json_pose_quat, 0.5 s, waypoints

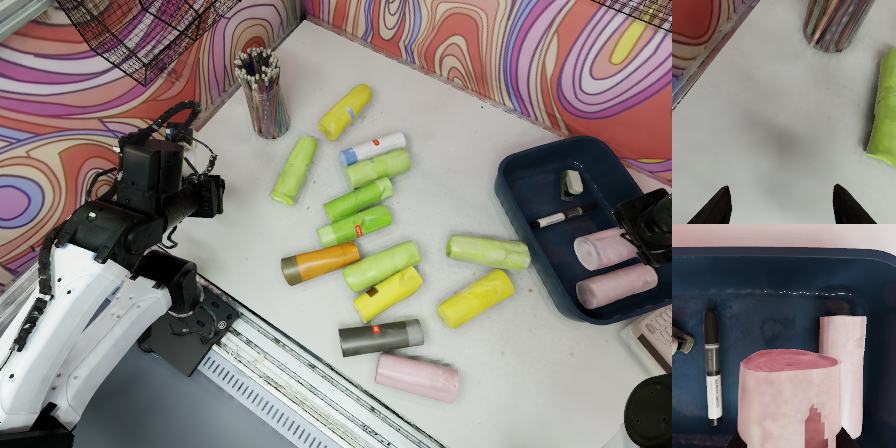R 489 -303 129, 28 -21 -94, -64 -77 -2, 41. L 179 378 114, 60 33 -73, 49 -87 1, 60. Camera 42 -5 699, 32 22 -92, 55 -84 -1
{"right": {"position": [0.489, -0.303, 0.129], "rotation": [0.050, 0.924, -0.338, 0.170], "gripper": 0.041}, "left": {"position": [0.179, 0.378, 0.114], "rotation": [0.088, -0.900, -0.238, -0.354], "gripper": 0.060}}

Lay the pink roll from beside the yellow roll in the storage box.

{"right": {"position": [0.503, -0.315, 0.030], "rotation": [0.054, 0.926, -0.334, 0.166], "gripper": 0.001}, "left": {"position": [0.180, 0.377, 0.114], "rotation": [0.087, -0.901, -0.236, -0.354], "gripper": 0.061}}
